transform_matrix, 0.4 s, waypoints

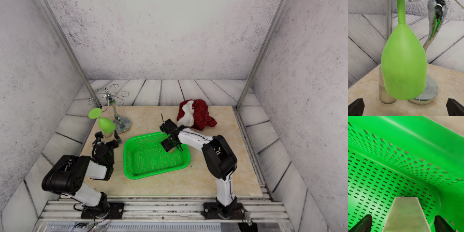R 352 -26 68, 30 23 -93, 62 -78 1, 76. L 365 346 151, 95 32 -3, 33 -94 12, 95. Camera -139 -59 888, 67 1 -75, 0 -100 -1
right matrix: 0.723 0.622 0.301 0.352 0.579 -0.783 0.226 -0.026 0.376 0.011 -0.926 0.068; gripper: 0.076
left matrix: -0.009 0.325 0.946 0.365 0.129 -0.937 0.324 0.346 0.992 0.125 -0.033 0.151; gripper: 0.095

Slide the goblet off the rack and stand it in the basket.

right matrix: 0.712 0.626 0.318 0.352 0.571 -0.780 0.256 -0.024 0.408 -0.001 -0.913 0.076; gripper: 0.075
left matrix: -0.010 0.325 0.946 0.365 0.136 -0.937 0.323 0.347 0.991 0.132 -0.035 0.152; gripper: 0.096
